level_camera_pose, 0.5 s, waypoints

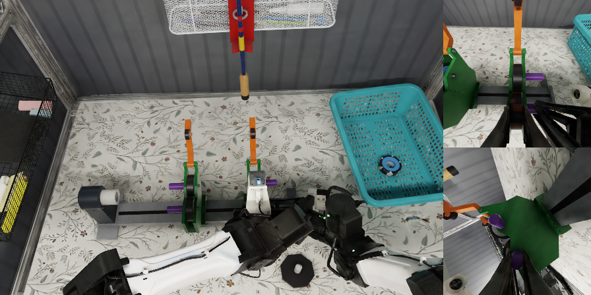R 68 807 330, -77 32 55, 1 87 -50, 16. L 26 781 325, -2 65 76, 100 1 1, 18. Camera 924, -6 85 53, 100 7 0
R517702333423532555501587450016 L507695331498565576600501501018

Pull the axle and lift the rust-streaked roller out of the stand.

R522702332423533555501586449014 L507695331498565576600501501017
